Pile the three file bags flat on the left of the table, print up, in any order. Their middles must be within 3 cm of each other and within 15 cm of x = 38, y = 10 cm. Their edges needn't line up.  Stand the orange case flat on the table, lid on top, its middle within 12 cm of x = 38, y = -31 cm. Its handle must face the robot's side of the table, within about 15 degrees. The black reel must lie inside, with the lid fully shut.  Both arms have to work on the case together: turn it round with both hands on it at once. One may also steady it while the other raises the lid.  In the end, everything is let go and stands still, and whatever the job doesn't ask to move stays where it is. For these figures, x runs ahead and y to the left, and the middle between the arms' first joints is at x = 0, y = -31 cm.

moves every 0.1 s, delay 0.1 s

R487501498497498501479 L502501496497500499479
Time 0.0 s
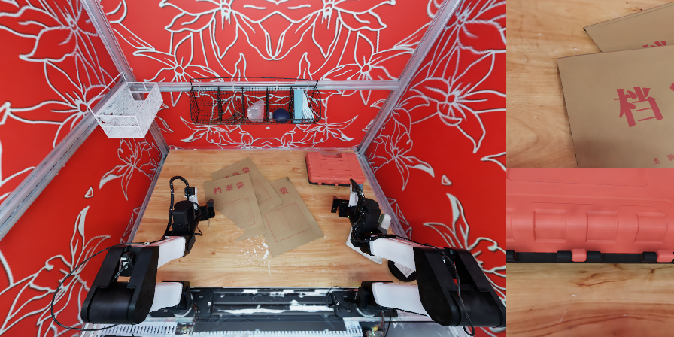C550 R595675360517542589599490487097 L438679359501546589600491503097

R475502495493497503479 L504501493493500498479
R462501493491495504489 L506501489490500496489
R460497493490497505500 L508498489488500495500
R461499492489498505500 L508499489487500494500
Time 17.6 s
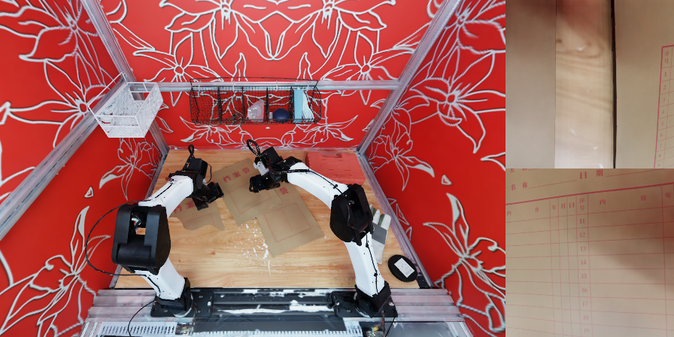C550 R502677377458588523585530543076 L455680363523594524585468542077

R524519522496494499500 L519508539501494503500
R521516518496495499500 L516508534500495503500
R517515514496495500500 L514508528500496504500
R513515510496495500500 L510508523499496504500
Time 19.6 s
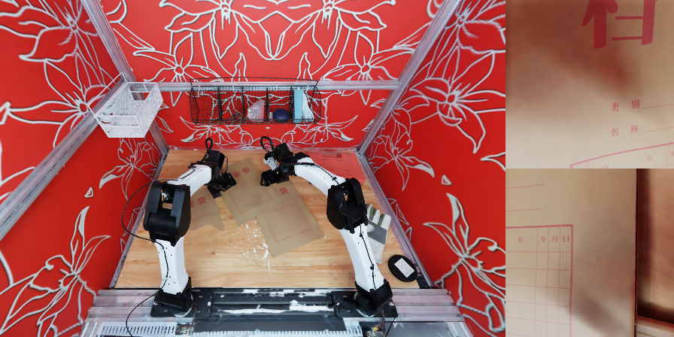C550 R512687389457588521583529547076 L464688380523594526583467545077

R498518493496499500500 L497515496499499504500
R498511496497499501500 L498512497499499503500
R498503498 L499507500
R499503497 L500502501
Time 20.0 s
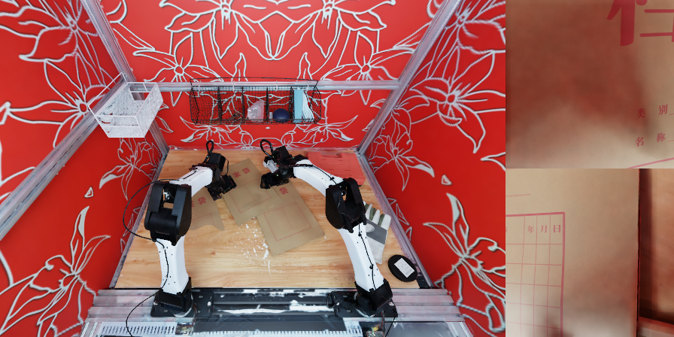C550 R512691388457588519583530547076 L464692378520595525583470546077

R499503497
R499503497
R500503497
R500503497
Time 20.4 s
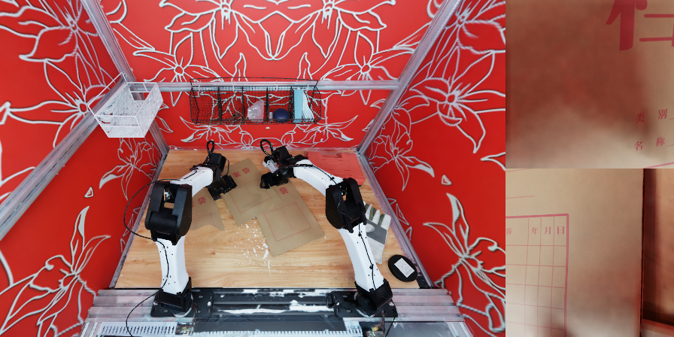C550 R512691388456588519583531547076 L464692379519595526583470547077

R500503497
R500503498
R500503498
R500503498
R497500495499501499500 L500499500
R493498492 L500499501500501500500
R492499492 L503499502
R491499491 L506500504
R491499491 L509500506
R490499490 L511499507
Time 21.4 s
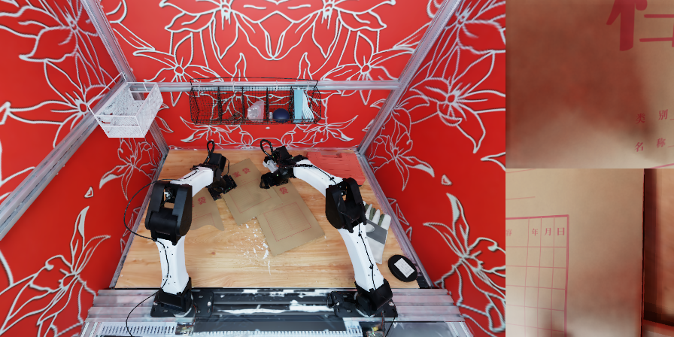C550 R512691388456588519583531546076 L464692379519595526584471546077

R490499489 L512499508
R490499489 L511499507
R487499487 L510499506499501498500
R484498485498499501500 L511499505
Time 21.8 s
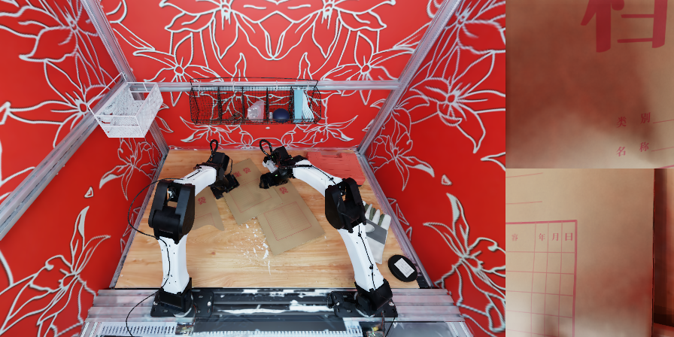C550 R511691388457588520583530546076 L467692381519595527584470545077

R481498484498498502500 L512499504500502497500
R480498482497497502500 L513498503501502497500
R481496482496497502500 L512496503501502497500
R483495482496497502500 L512495503501502496500
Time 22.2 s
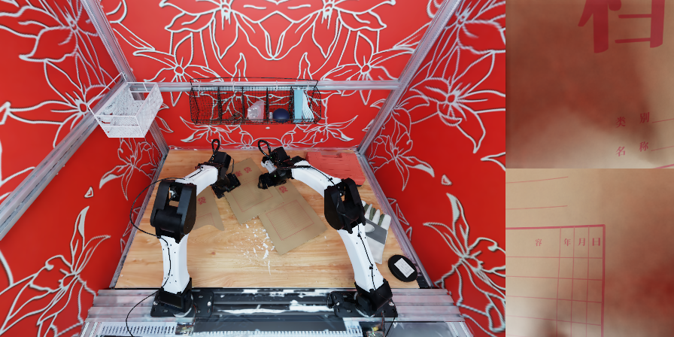C550 R510691388456587521583530547076 L468692381519594527584470545077

R483490482497497502500 L511489503501502496500
R483484482497497503500 L511484503502501497500
R483475482499498504500 L512473503503501498500
R483466482500498505500 L511461503505500498500
R475456478502499506500 L508450502508501498500
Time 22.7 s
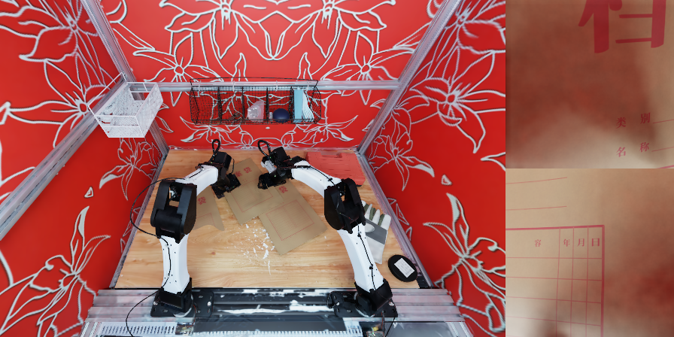C550 R509691387456588521583530547076 L468692380517595525584473546077

R467446476504499508500 L504440503511502497500
R455444475506499508500 L497442501511504496500
R458445484508499509500 L501455503510504494500
R451443485509498510500 L496468499507506493500
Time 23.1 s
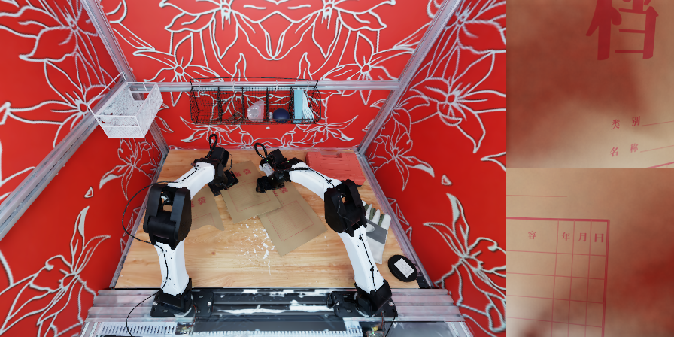C550 R505690380458589517584531544076 L463680379513594531584473546077

R453442488510498511500 L501479496504507493500
R447441486511499511500 L494483490503508492500
R454441493512499512500 L502482493504508491500
R449440491512500512500 L497482489504508491500
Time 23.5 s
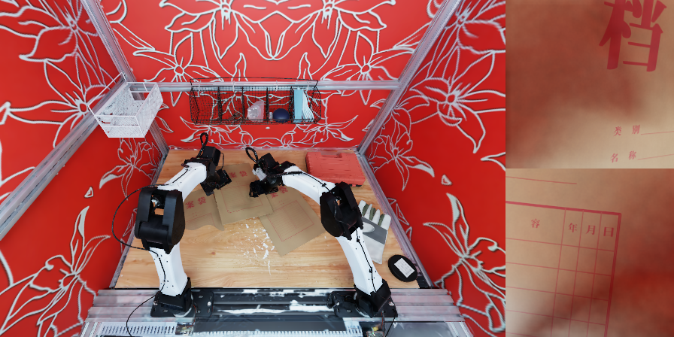C550 R497690373460590515585531543076 L455680376512595530585475546077

R458439499513501513500 L507480495505508490500
R454439498514501513500 L502482492505509490500
R461439504514501513500 L508481497505508490500
R465438508514500513500 L513482499505508490500
